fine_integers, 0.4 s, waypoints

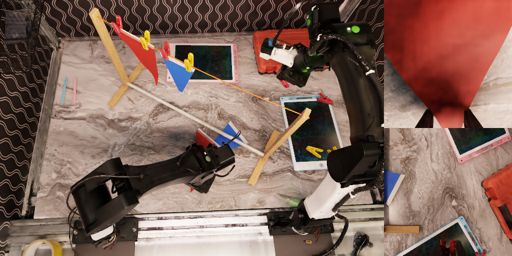R 399 -244 231, 27 24 -93, 87 -48 12, 15. L 139 19 18, -1 5 -100, -51 -86 -4, 33. Camera -7 29 866, 37 -1 -93, -4 -100 -1
39947,-24363,23089,-25910,-15602,-5486,1453,13889,1940,1772,-29821,8195,385,3252

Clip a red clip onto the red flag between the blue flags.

39072,-19715,30002,-24767,-14310,-8765,0,12621,900,3662,-30900,7995,-2297,1638
